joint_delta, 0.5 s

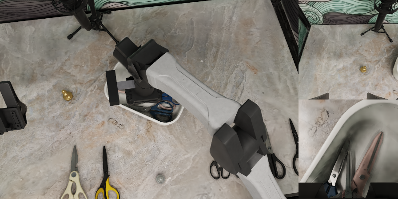R joints 36 142 129 -75 -7 -56, 389 -47 28, -3 12 -99, 100 4 -2, 22. L joints -1 72 70 -40 -1 0, 336 302 215, 74 1 -67, 0 -100 -1, 74. Camera 139 6 735, 33 -5 -94, -14 -99 0

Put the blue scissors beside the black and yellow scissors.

R506504497502511501501
